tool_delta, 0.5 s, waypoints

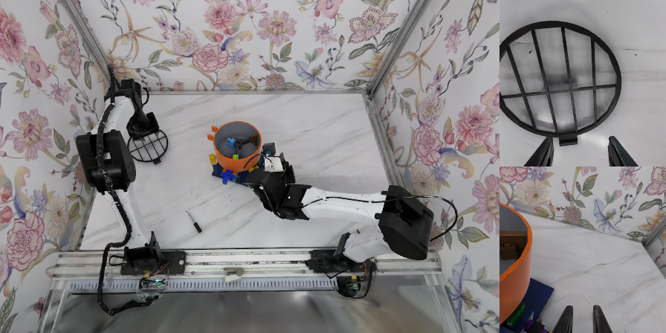R 95 714 445, 15 26 95, 95 -31 -6, 17. L -374 808 600, -3 98 19, 90 -5 43, 46. Camera 903, 0 87 50, 100 0 0

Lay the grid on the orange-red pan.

R500500500500500500501 L490478531509497491501
